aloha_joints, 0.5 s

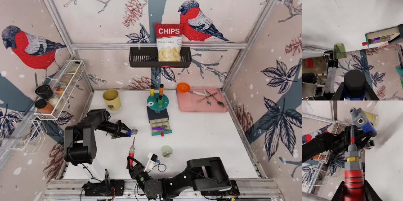R joints 96 116 50 68 58 74, 100 161 161, 79 61 1, 16 -18 -97, 26. L joints 6 98 62 -70 60 -61, 261 188 127, -5 -87 -50, 98 -15 15, 26. Camera -131 57 885, 65 0 -76, 0 -100 0
[0.107, 1.704, 1.079, -1.216, 1.047, -1.063, 0.31, 1.678, 2.026, 0.875, 1.185, 1.017, 1.299, 0.31]

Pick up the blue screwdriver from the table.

[0.110, 1.708, 1.106, -1.249, 1.097, -1.058, 0.00, 1.627, 2.036, 0.872, 1.192, 0.954, 1.315, 0.00]
